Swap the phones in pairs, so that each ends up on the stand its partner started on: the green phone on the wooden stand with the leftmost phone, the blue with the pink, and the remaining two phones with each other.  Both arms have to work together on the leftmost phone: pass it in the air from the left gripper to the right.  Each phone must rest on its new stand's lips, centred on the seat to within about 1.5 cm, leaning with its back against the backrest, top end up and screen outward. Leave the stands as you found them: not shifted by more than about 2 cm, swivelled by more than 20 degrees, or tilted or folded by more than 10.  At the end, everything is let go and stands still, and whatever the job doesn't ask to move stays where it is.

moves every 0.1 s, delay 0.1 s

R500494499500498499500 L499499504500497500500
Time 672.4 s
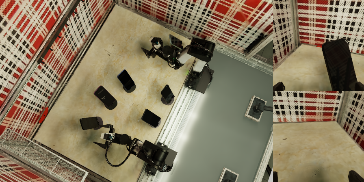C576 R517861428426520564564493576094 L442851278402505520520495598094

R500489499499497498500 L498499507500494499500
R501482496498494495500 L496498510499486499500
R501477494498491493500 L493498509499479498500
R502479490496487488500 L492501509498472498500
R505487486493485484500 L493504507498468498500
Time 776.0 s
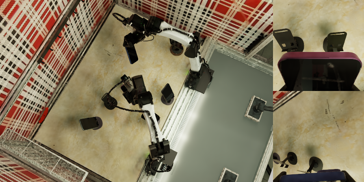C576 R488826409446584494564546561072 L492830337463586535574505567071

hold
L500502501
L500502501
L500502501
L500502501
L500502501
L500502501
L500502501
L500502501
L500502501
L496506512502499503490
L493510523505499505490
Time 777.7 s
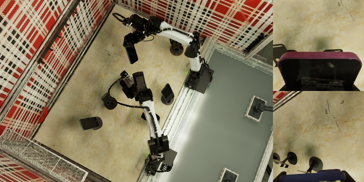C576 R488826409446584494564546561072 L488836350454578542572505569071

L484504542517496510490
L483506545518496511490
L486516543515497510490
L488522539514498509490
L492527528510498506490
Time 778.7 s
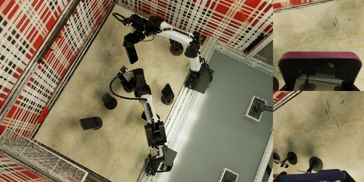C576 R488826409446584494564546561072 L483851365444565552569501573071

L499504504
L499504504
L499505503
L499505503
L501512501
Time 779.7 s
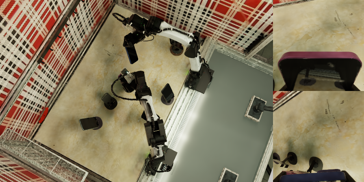C576 R488826409446584494564546561072 L484857365443563552569502573071

hold
hold
L500500500500500499523
L500500500500500499523
L500500500500500499521
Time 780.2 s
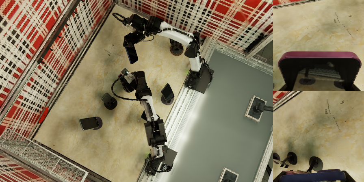C576 R488826409446584494564546561072 L484857365443562553569501573092

L500502499
L501502498
L501502498
L504499495
L507496492
L513489485
L518482479498500500500
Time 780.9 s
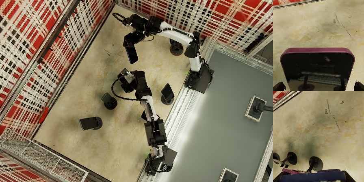C576 R488826409446584494564546561072 L485857365443563553569501573093

L521470483499500507500
L521462491501500513500
L519463505501502519500
L516466515500503523500
L506472514500502520500
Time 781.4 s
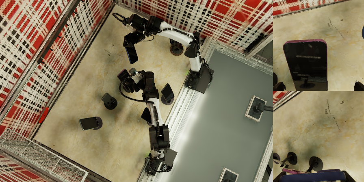C576 R488826409446584494564546561072 L495847364438555556571510570093

L505470522501502521500
L507472529501502522500
L506479525501502518500
L510479526501503518500
L508477524501502518500
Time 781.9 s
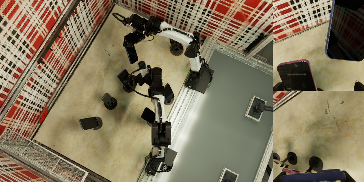C576 R488826409446584494564546561072 L499840372431540560571524566093

L508476525502502517500
L510478523502502515500
L509482519501502513500
L506484517501501511500
L505486515501501509500
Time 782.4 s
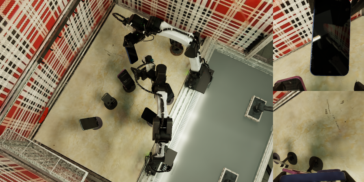C576 R488826409446584494564546561072 L503834381427527562568537564093

L505488513501501508500
L506491511501501506500
L506493511501502505500
L507495512501502504500
L507495512501502504500
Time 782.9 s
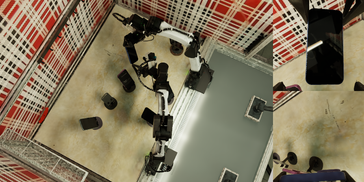C576 R488826409446584494564546561072 L504833384426522563566541563093

L505495510501501503500
L504496507
L502496505
L502496504
L502497504
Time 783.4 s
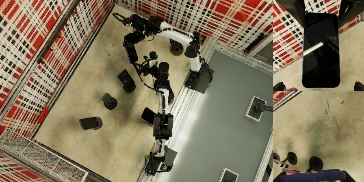C576 R488826409446584494564546561072 L505832385426520564565543562093

L502497504
L502497504
L502499503
hold
hold
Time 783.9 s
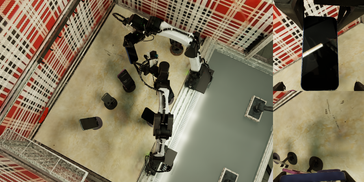C576 R488826409446584494564546561072 L506831386426519564565543563093

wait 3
L496498507500500503500
L493496514500499507500
L485496522500499510500
L481497523500498511500
L482497517500499508500
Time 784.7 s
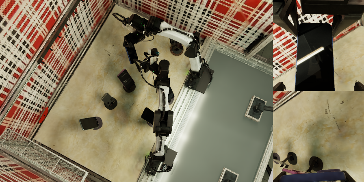C576 R488826409446584494564546561072 L505832393425514565562547562093

L479497511501499505500
L480498508501500503500
L482499509
L488501508
L490503507
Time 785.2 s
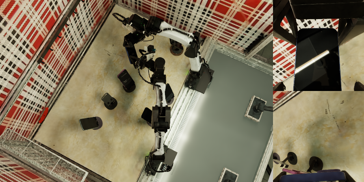C576 R488826409446584494564546561072 L498832396423510562558550564093

L492503507
L491503507
L489503506
L488504505
L488504505500501500500
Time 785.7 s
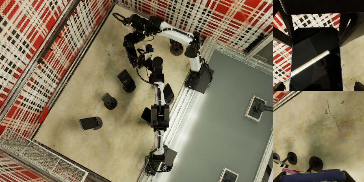C576 R488826409446584494564546561072 L496834398423510563558551564093

L491502505
L494501504
L496500503
L496500502
L496499502
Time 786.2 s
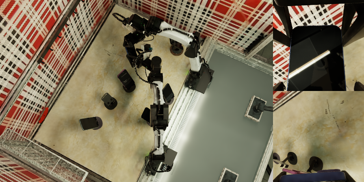C576 R488826409446584494564546561072 L494834399422510562558551564093

L497500502
L497500501
L498499501
hold
hold
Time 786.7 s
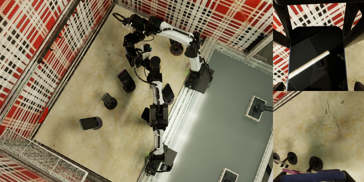C576 R488826409446584494564546561072 L493834399423510563559551563093

hold
hold
hold
L500500500500500500460
L500500500500500500460
L500500500500500500460
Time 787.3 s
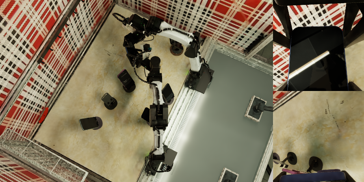C576 R489827409447584494565545561072 L493834399423510563559551563073

L501500500500500500460
L501500500500500500460
L501501500500500500460
hold
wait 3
R499500499499500501523
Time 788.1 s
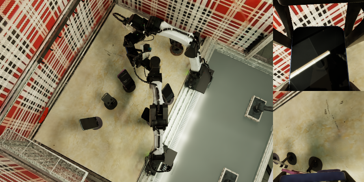C576 R489827409447584494565545561072 L493834399423509563559551563071

R499500499499500501523
R499500499500500501521
R500502500
R501505501 L500496499
R501507502 L500496499
